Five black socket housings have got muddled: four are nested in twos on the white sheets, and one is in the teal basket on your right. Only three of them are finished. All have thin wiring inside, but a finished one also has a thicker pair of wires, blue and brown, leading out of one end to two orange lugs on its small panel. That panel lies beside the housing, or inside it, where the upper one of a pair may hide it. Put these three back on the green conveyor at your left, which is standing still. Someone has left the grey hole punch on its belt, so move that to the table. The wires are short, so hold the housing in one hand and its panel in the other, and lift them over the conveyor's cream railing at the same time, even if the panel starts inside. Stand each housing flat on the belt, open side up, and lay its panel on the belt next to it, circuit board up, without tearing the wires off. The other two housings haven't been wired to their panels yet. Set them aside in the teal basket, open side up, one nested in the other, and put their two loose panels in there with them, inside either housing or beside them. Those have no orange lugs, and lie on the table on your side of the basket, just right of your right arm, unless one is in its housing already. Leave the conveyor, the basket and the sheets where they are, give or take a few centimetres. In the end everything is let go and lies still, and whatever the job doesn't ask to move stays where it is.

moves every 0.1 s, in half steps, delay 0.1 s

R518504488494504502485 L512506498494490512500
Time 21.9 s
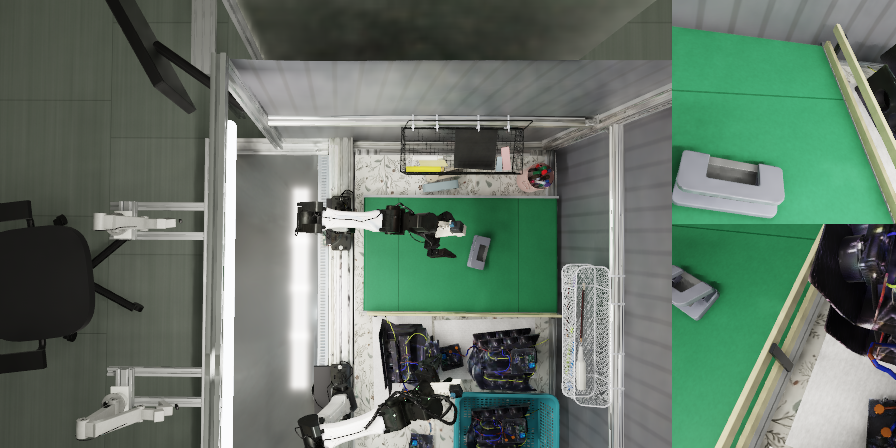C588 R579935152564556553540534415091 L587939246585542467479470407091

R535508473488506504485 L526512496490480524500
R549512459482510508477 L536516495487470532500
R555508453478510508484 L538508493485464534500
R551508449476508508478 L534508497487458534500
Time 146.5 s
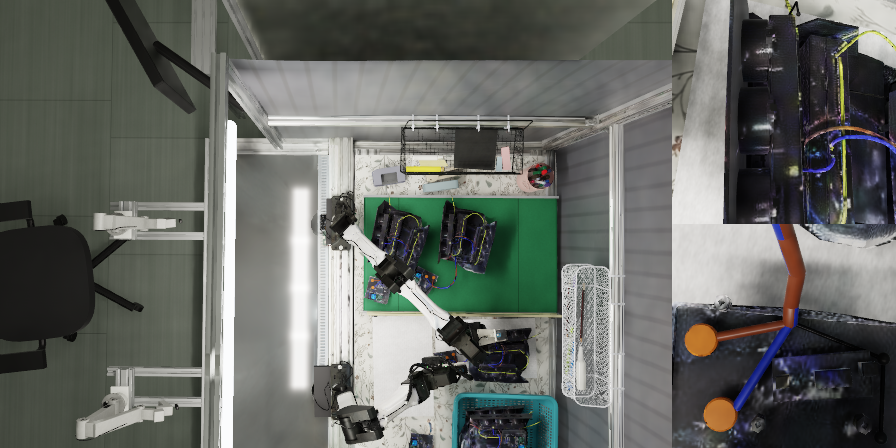C588 R586991140546589507519498402043 L620972164568572487508475403039

R504488502 L500550516506498512500
R504494502 L502542512504498506500
R506496502 L504542510502498504500
R506494502 L504544510
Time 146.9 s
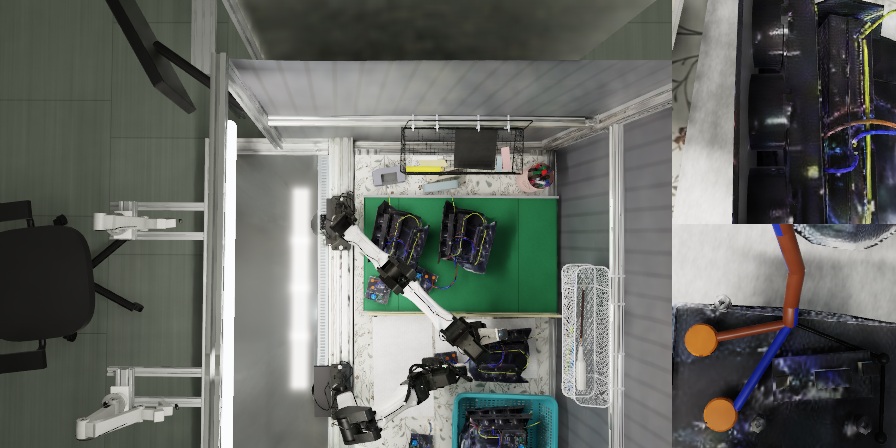C588 R586990140546588507518498402043 L619977164565575488508477403039

R506494502 L506540508
R506496502 L508532506
R504498502 L510528506
L508530508
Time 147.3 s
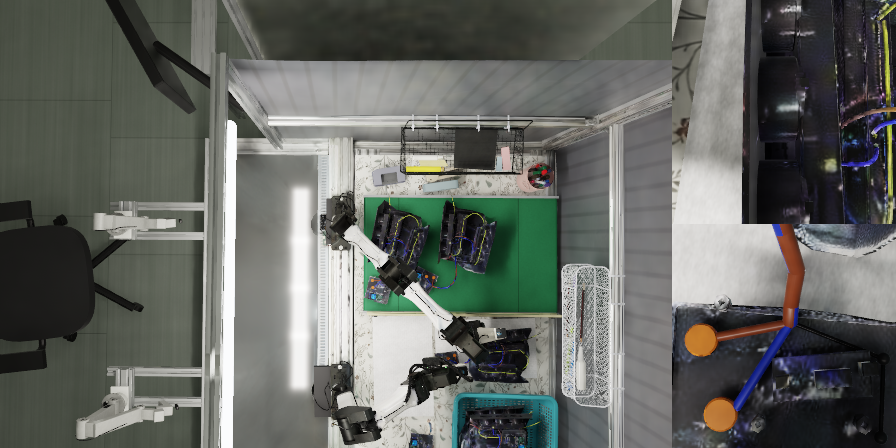C588 R586989140547588507518498402043 L619981164565575488508478403039

L508532508
L506530508
L506522508
L506520510
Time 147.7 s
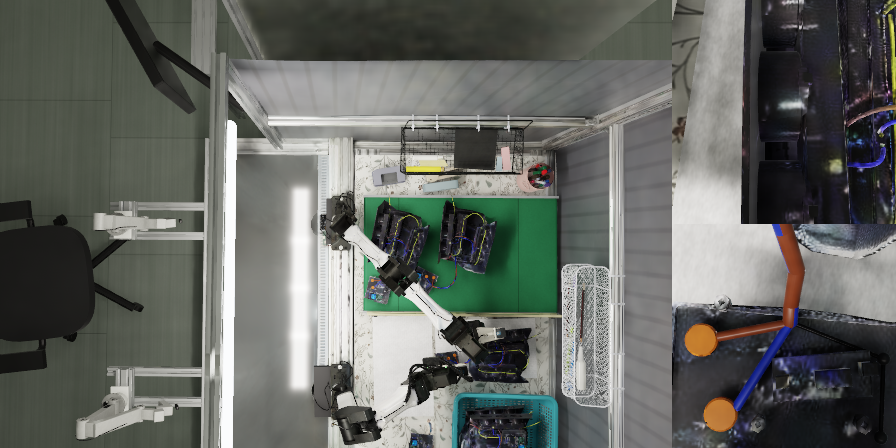C588 R586989140547588507518498402043 L619982164565575488508478403039

L506520510
L504520510
L504518510
L504516510
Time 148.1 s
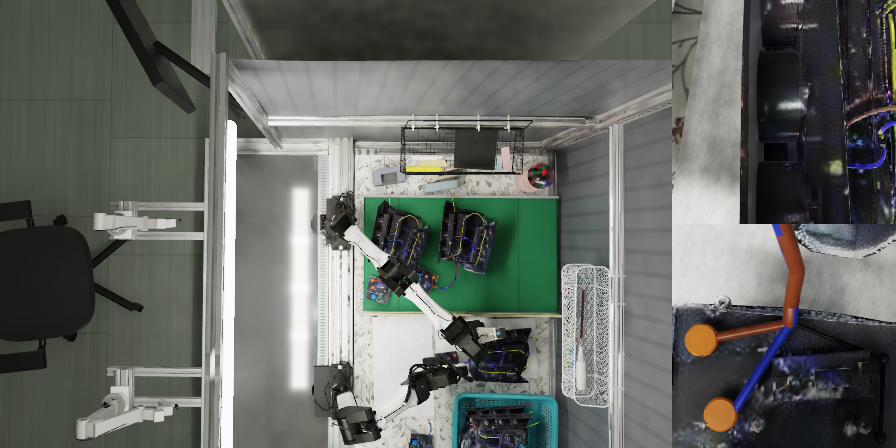C588 R586989140547588507518498402043 L619984164565575488509478403039

L506510508
L506504506
L504502504
hold
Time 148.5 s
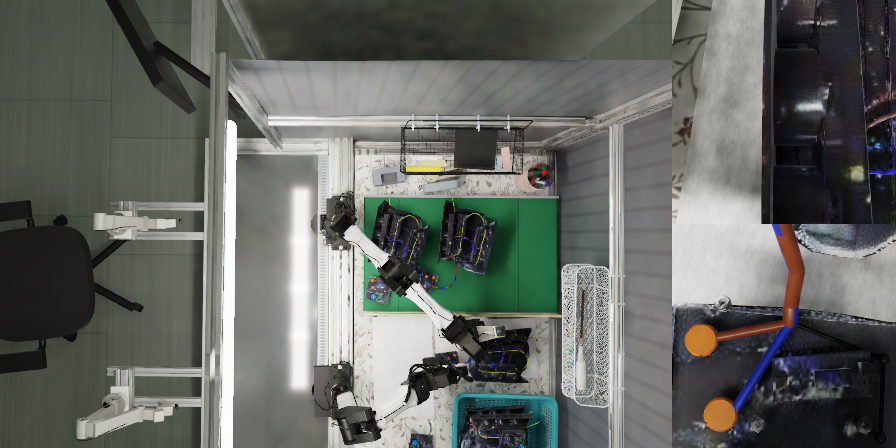C588 R586989140547588507518498402043 L620984165565576489510478403039

hold
hold
L500500500502500500462
L498500500502500500462
L498502502502500502485
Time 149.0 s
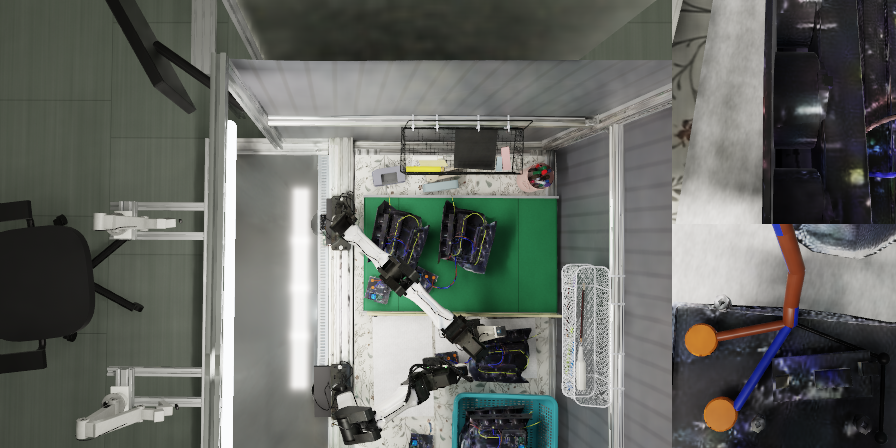C588 R586989140547588507518498402043 L620984165565575489510478403003

hold
hold
hold
hold
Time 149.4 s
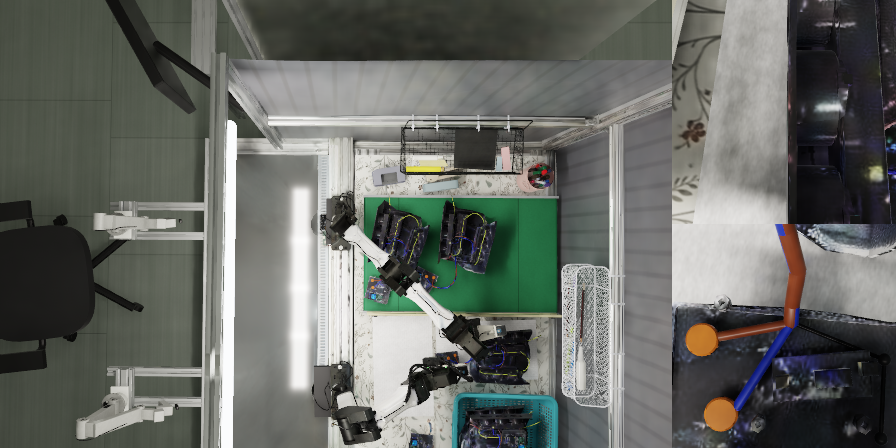C588 R586989140547588507518498402043 L620984165565576490510478403003

hold
R500490500 L498482496498500498498
R502478500 L500466496
R502456500 L502432496496500494498
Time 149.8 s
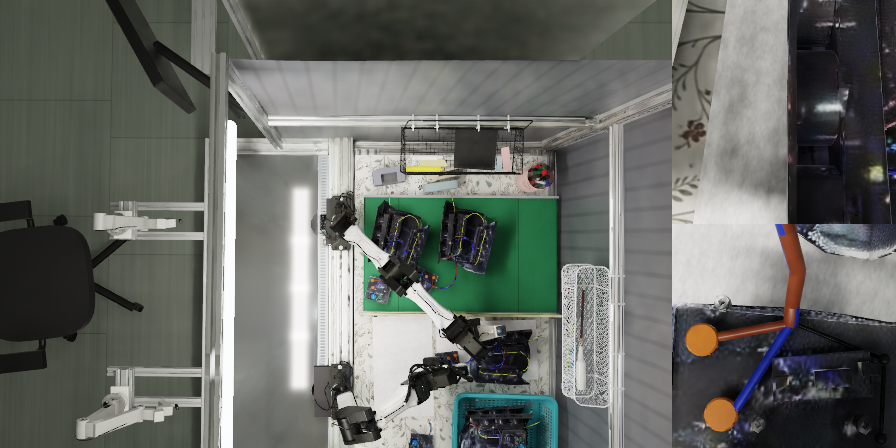C588 R587988141548587508518499402043 L620984165564576490510479403003

R498442500 L504400496492500490498
R490434496 L504374498488498486498
R482430494 L510352494484498480498
R476440492 L516346490480498476498
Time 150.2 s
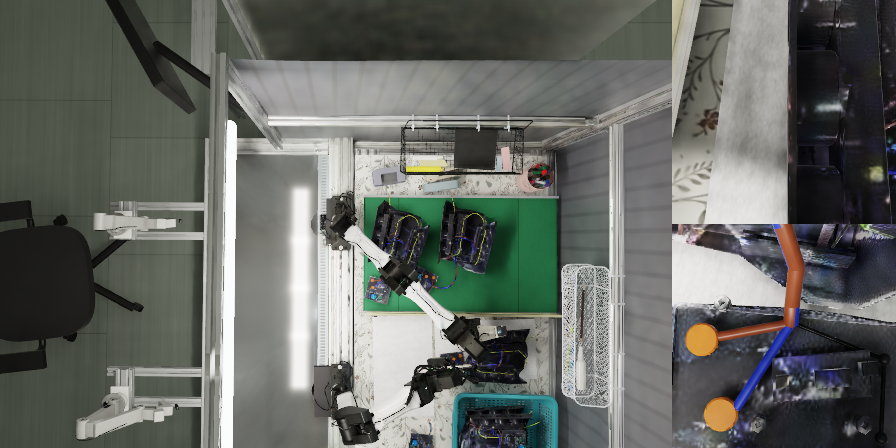C588 R590978141549587508518499402043 L618980167560579493510483402003

R474452490 L520346488475496472498
R476474490496500506490 L522372488477496472498
R478488492496500506490 L518392490480496476498
R480492494 L520392490480496476498
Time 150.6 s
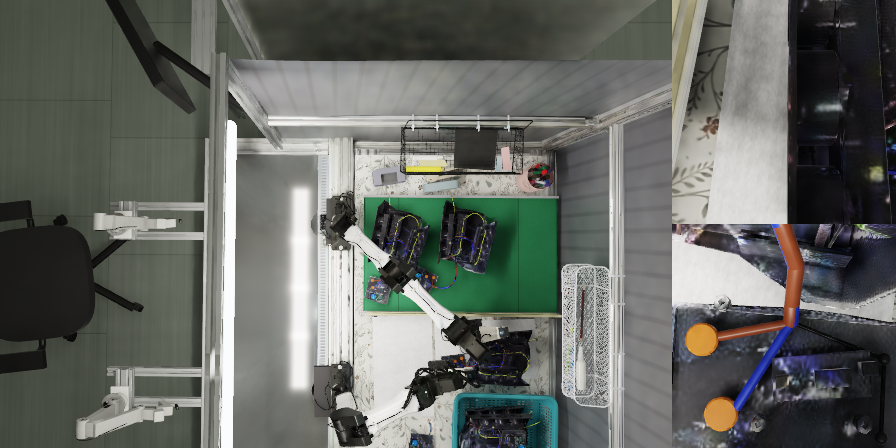C588 R589974141548587508518499402043 L617975167561579492510482402003

R484492494 L522390486478496474498
R488490496 L524388484477496472498
R490488496 L526386482475496472498
R492490496 L526388484475496472498
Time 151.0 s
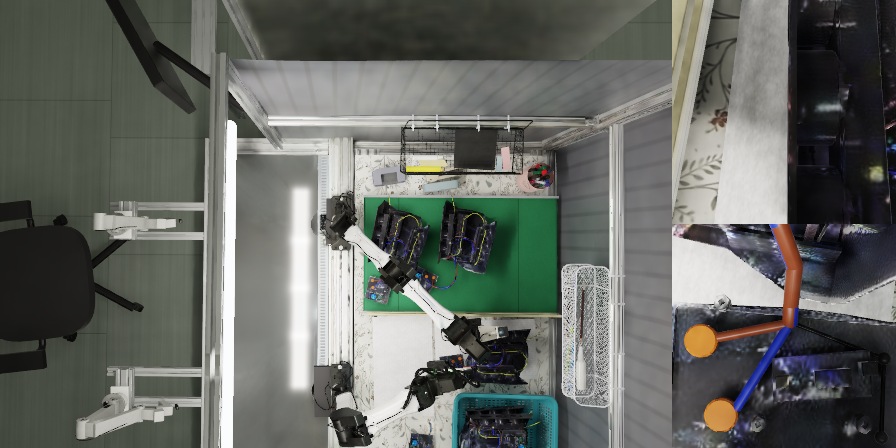C588 R587974141547588507518498402043 L617975168561579492510483402003

R494492498 L526394484477496472498
R498496498 L522410488482496476498
L518436492486496482498
L514468494492498488498
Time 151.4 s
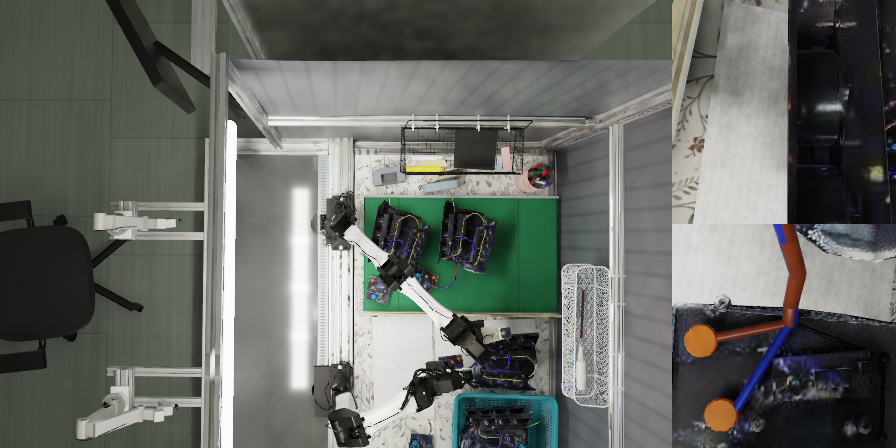C588 R586972141547588507518498402043 L620962166568572486509473404003

L508498496
L502518500
L498526502504500506498
L496528502504500506498
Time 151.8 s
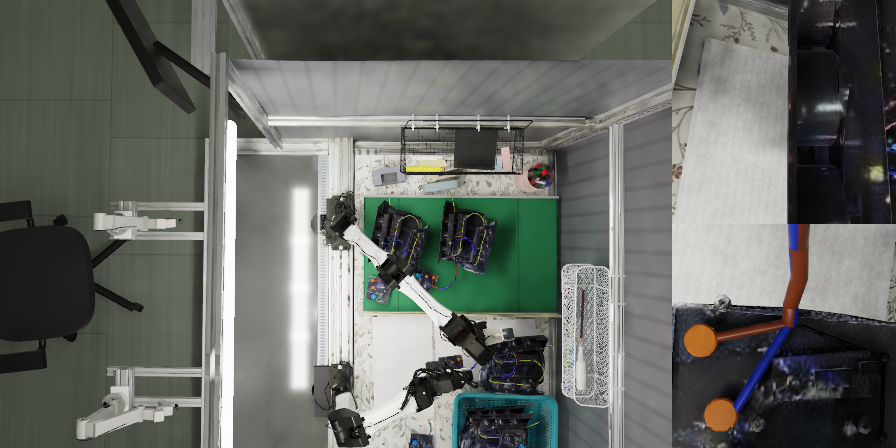C588 R586972140547588507518498402043 L621958165571568485508470405003

L496524502504500506498
L496524502504500506498
L498520502504500504498
L498520502504500504498
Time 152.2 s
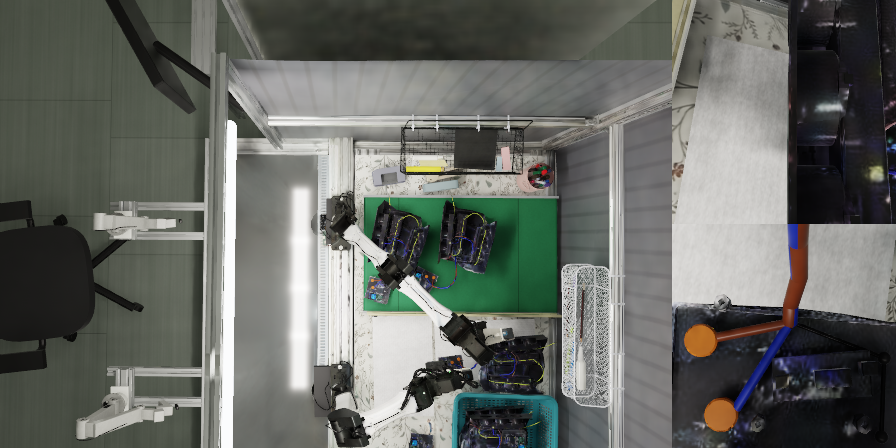C588 R586972140547588507518498402043 L621959165571569485508470405003

L498518502
L498518502
L498518502
L498516500
L500514500
L500510500
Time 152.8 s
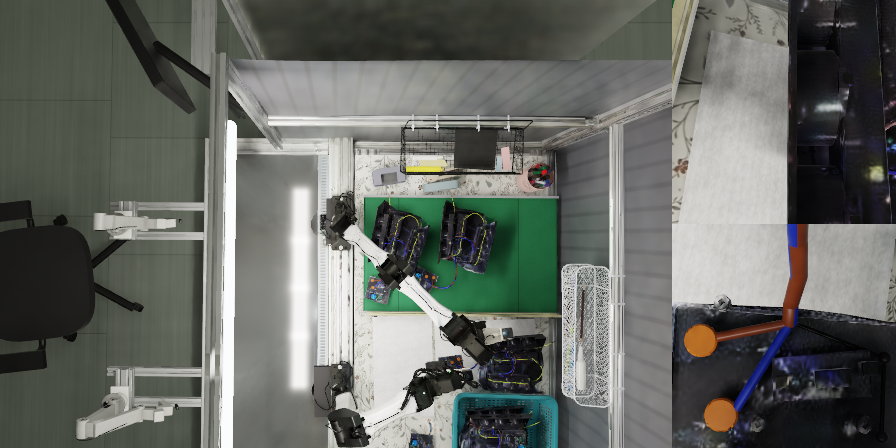C588 R586972140547588507518498402043 L621960166570570486509471405003

L500508498
L500508498
L500506498
hold
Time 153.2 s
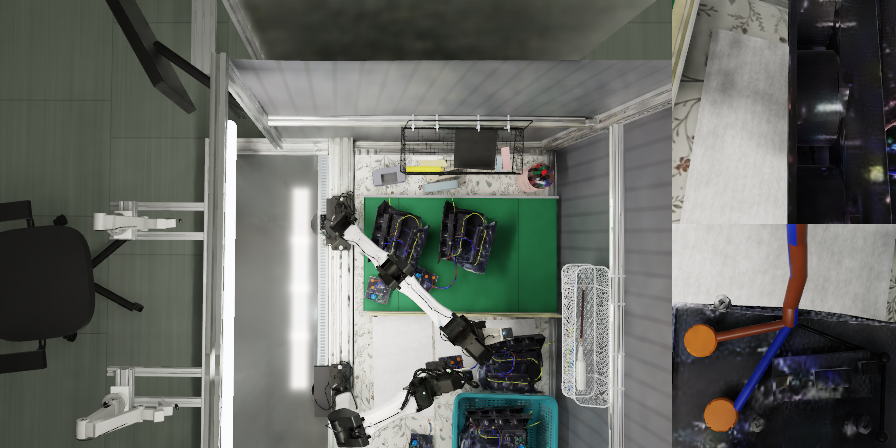C588 R587972140547588507518498402043 L621961166570570486509472404003

hold
hold
hold
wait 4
R502488518 L502484526500500502498
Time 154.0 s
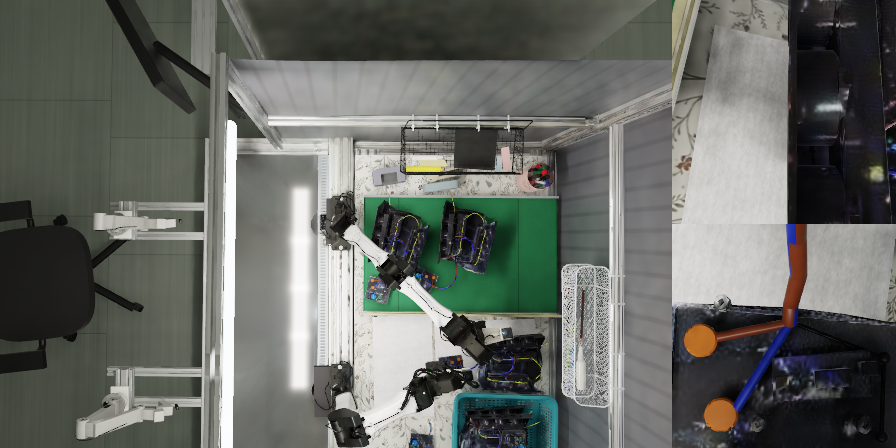C588 R587972141547588507518498402043 L621962166570570486509472404003

R505476536502502498490 L503470552500500506498
R503478534 L501466550
R497482536 L497432566494502504498
R491486534500506506490 L495398578490504500498
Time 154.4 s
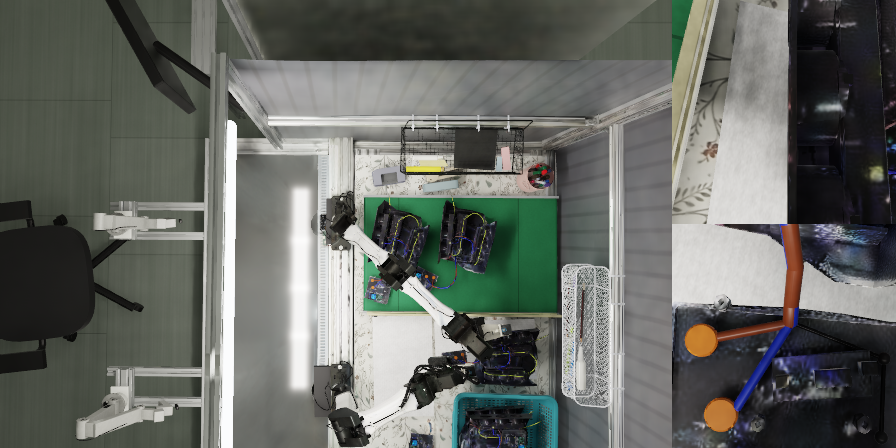C588 R589967146551586509519499402043 L620969171565576491512478403003

R489482544498506506490 L490380586488504500498
R489488534498506506490 L491386562488506496498
R487488528498508506490 L489400562488506498498
R485490528498508508490 L483422570492506502499
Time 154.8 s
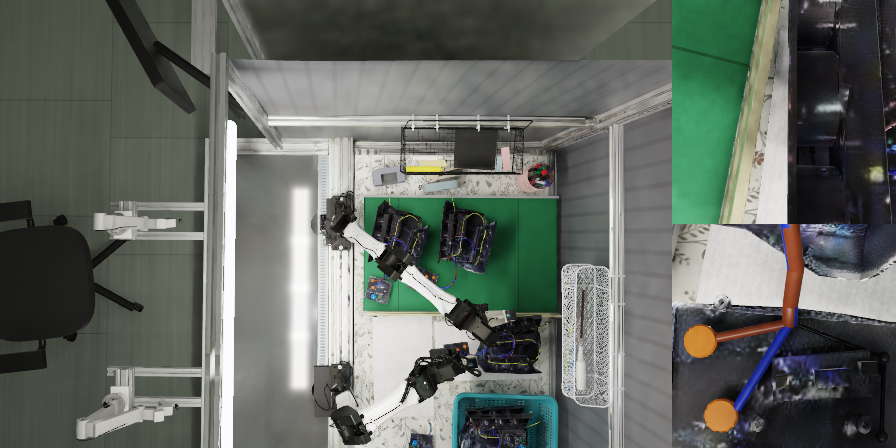C588 R589962154552585510518501402043 L621957182565575489513474404003

R485484536498508506490 L478434584494506508498
R485490528498506506490 L481440566494506506498
R484490524496508506490 L479434568492506504498
R482490524494508506490 L475430566490508504498
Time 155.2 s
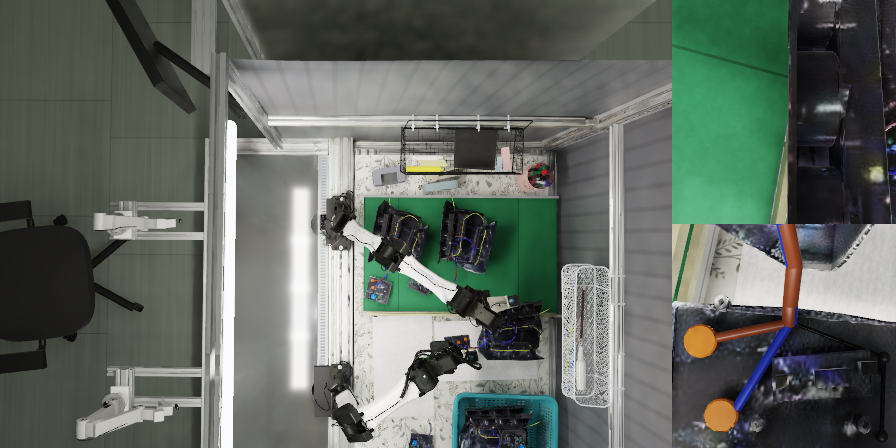C588 R589957162552585511516502401043 L620954195561578490516475405003

R483482534496508506490 L471430577490510506498
R482490522496506506490 L475432560490510502498
R484490518496508506490 L477434564490508502498
R482492516494508506490 L473438567490510502498
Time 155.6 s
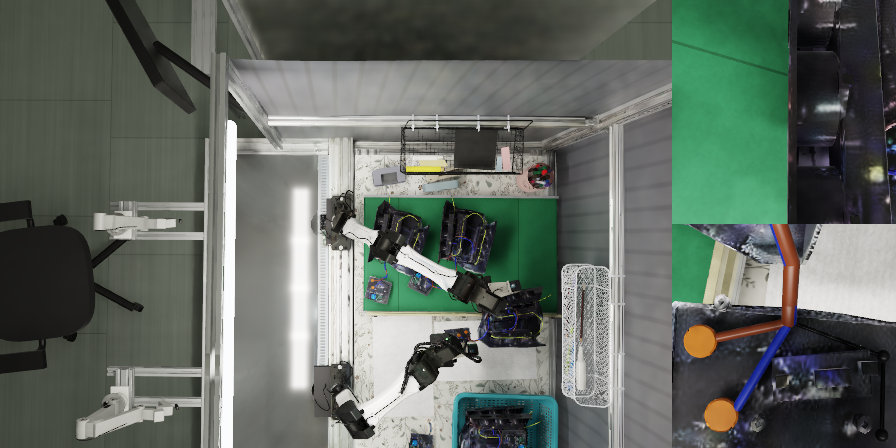C588 R588952168553584511515504401043 L620949205560579489518474405003

R483486528494508506490 L471438573490510504498
R482494520494506504490 L471444559490510504498
R493502532492506506490 L483452562492508502498
R503514544492506506490 L491462564492508500498
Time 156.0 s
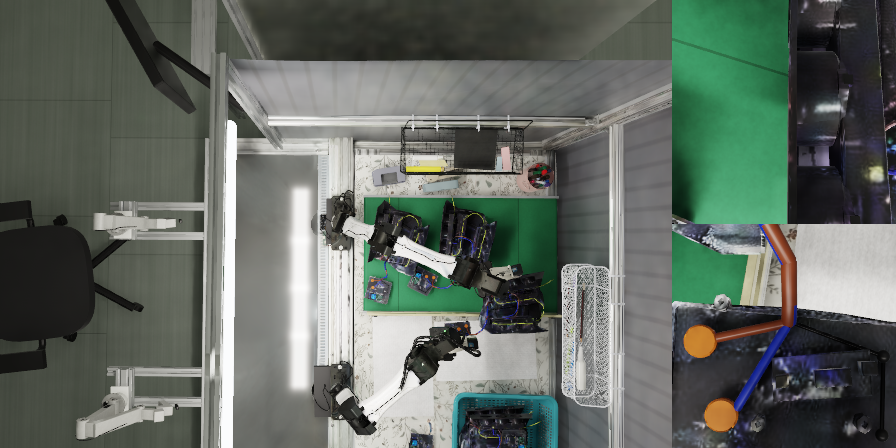C588 R587948174553584511514505401043 L619945217559580489520473406003

R511514558492506506490 L493470564492510500498
R515534556492504508490 L505484550496508498498
R523546548492504508490 L517492528498508494498
R529558545490504508490 L528498507498510492498
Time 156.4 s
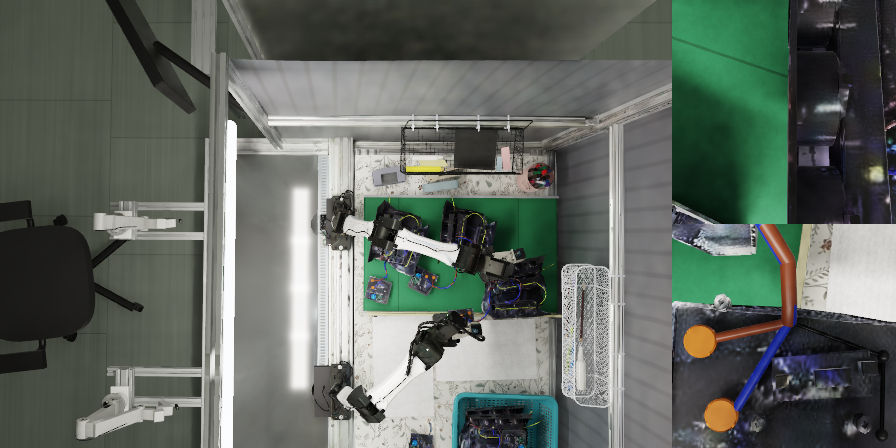C588 R591950186552584511514505401043 L622947229557582492523475406003

R519548530490504506490 L524496496496510492498
R519552530492502506490 L534512491498508492498
R521556530492500506490 L542528487500508494498
R533566537492500504490 L550542487502506494498
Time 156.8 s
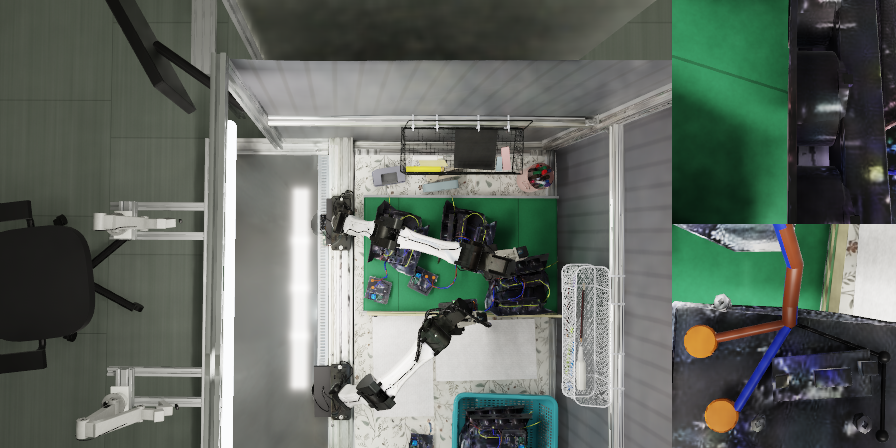C588 R597958193550586509513503401043 L626951228559580492521476405003

R523560528492500504490 L540532489500506494498
R518566526494500504490 L538530491500504494498
R521564530496500504490 L538524491500504490498
R529572537496498502490 L546532489502504490498
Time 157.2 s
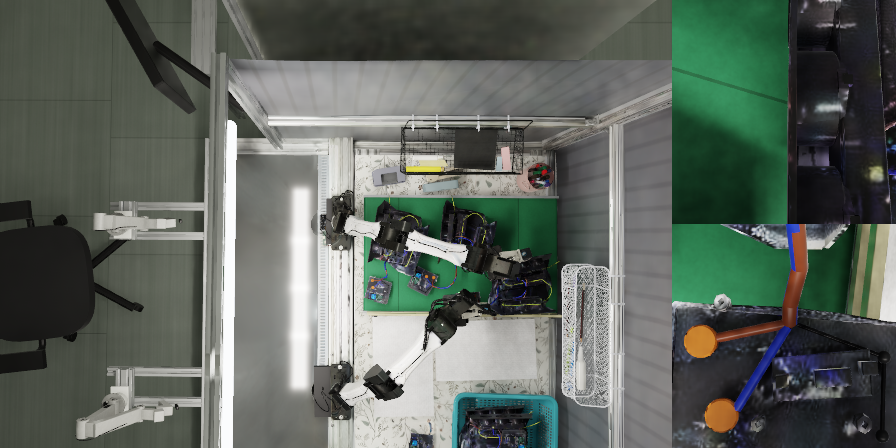C588 R601968198549587508513501401043 L632958228560580495522478405003

R521562532 L538528491500504492498
R512572524496498504490 L532540493500504494498
R510572522 L528544493500504494498
R512574524 L528542491500506492498
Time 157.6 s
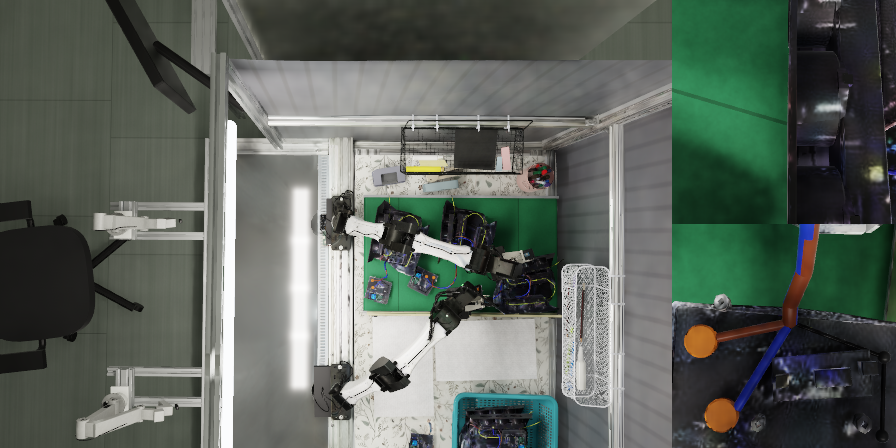C588 R604976201548587507513501401043 L635966228560580498523480405003

R506564518 L526528492500506492498
R498566510496498504490 L520528494498506494498
R494562504496498504490 L514524494496506494498
R490566500496498506490 L512522494496506494498
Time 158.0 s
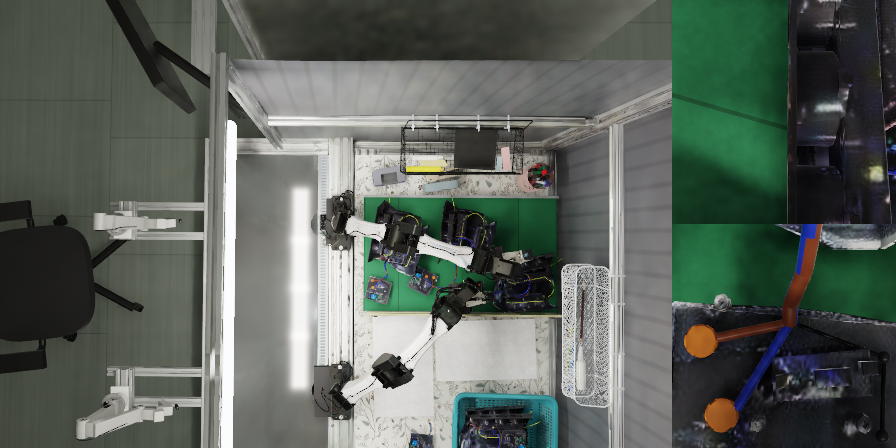C588 R607982204549587508513502401043 L637973228561579499522482404003

R488566498494498506490 L508522492496506494498
R488562498494498506490 L508518492496506494499
R488554496494498506490 L504516494496506498498
R486550496494498506490 L500514496496506500499
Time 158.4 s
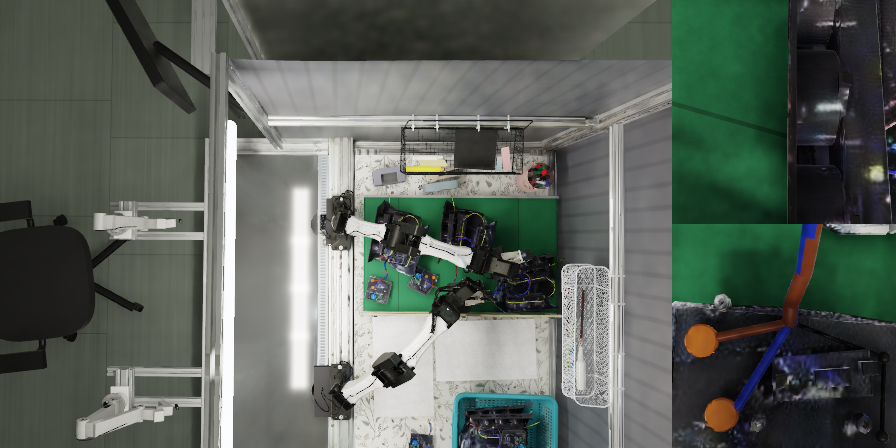C588 R607987204549587508513502401043 L638976228563577499522481404003

R486548494494498506490 L496516496496506502498
R486544494494498506514 L496512496496506502522
R484538494494498506514 L494508496496504504522
R486532494494498506513 L492504500500504506516
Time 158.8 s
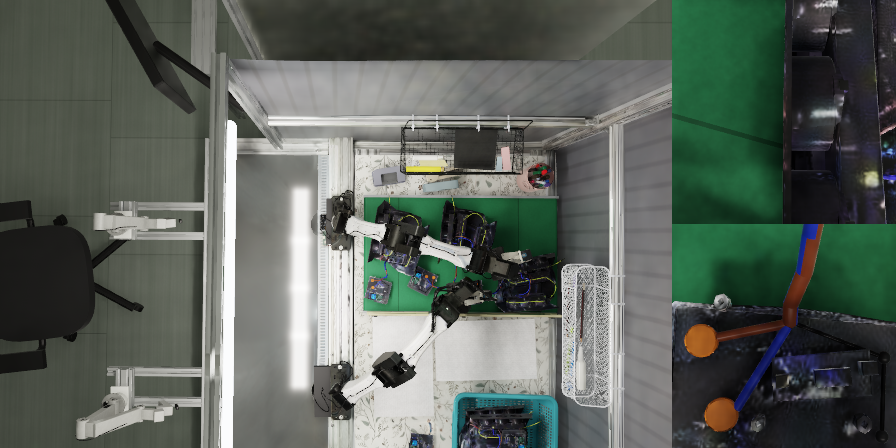C588 R607988204550586509513503401055 L641975227567574498521478405023

R484530492492498508500 L482510506504502510500
R482530490492498508500 L478514510504502514500
R482530490492498508500 L478514510504504514500
R482530490492498508500 L476516508504504516500
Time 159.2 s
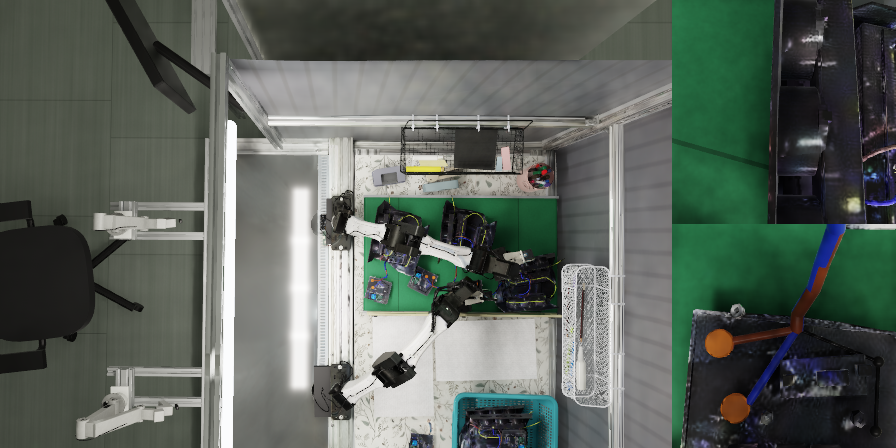C588 R607988204550586509513503401056 L642974228569572499522478405024

R482530490492498508500 L476516506504504516500
R482530490492498508500 L476516504504506516500
R482530490492498508500 L474520506502506516500
R484526492492498508500 L472522505502506516500
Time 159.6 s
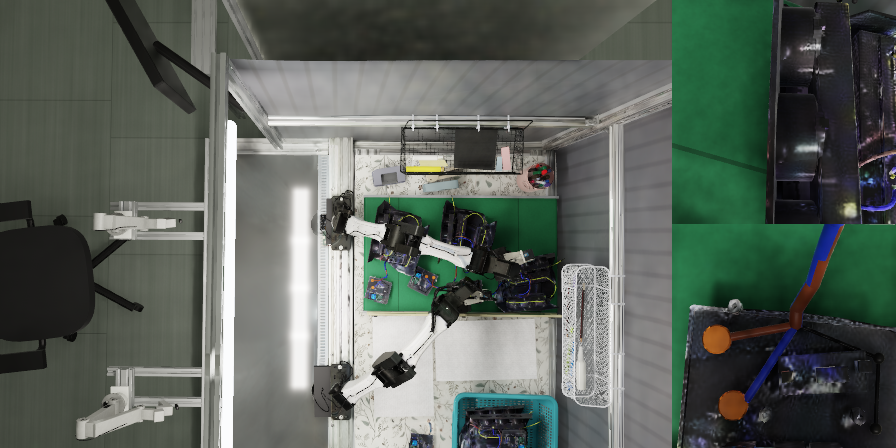C588 R606989204549587508513502401056 L642973228569572499522478405024

R488520494494498506500 L472524503502506516500
R492514496496498504500 L476520502502504514500
R494508496 L480516504502504512500
L486510504502502508500
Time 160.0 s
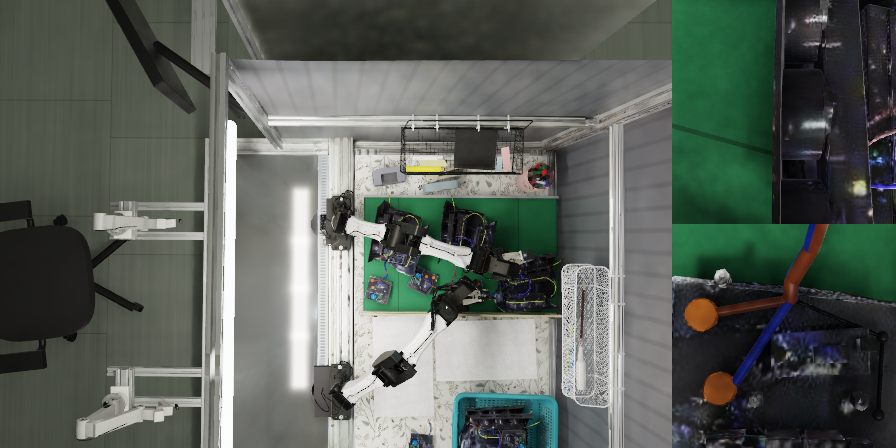C588 R605991203548588507513500401056 L639976227565576498521480404024

L494504504
hold
L502496504
L502494502
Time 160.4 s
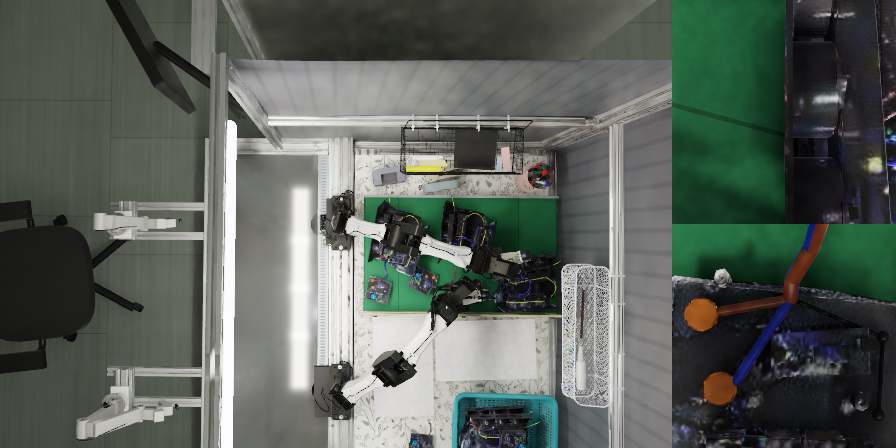C588 R605991203548588507513500401056 L638977228563578498521481404024

L502496500
L502496500
L502496500
hold
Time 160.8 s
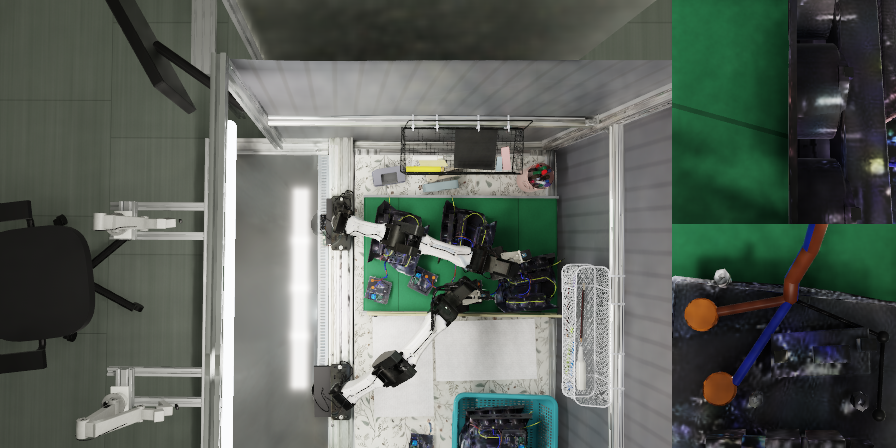C588 R605991203548588507513501401056 L638976228563577498521481404024

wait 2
R498486500 L502484502
R498470502 L500468506
R498436502 L496436512
R498406502500502500500 L492408518
R501386470504516498500 L470392523502504498500
R499382434506532496500 L448394523504508502500
